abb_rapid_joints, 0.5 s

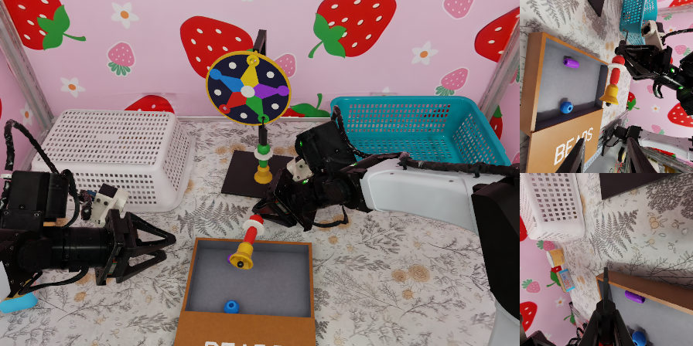R joints 31 104 68 -14 -29 60, 351 1 117, 23 70 -67, -21 -64 -74, 14. L joints -4 60 37 -30 52 -42, 231 155 178, 32 -82 -48, 14 -46 88, 39. Camera -119 0 714, 69 1 -73, 1 -100 0
T_ROB_R: MoveAbsJ [31.2,104.4,67.8,-13.6,-28.5,60.0], vmax, fine, tool0;
T_ROB_R: g_MoveTo 14.4;
T_ROB_L: MoveAbsJ [-4.1,59.5,36.9,-29.5,51.5,-42.4], vmax, fine, tool0;
T_ROB_L: g_MoveTo 39.2;

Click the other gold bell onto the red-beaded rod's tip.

T_ROB_R: MoveAbsJ [38.6,101.3,73.1,-14.8,-5.6,58.3], vmax, fine, tool0;
T_ROB_R: g_MoveTo 0.0;
T_ROB_L: MoveAbsJ [11.4,54.4,36.1,-48.1,56.4,-27.5], vmax, fine, tool0;
T_ROB_L: g_MoveTo 40.2;
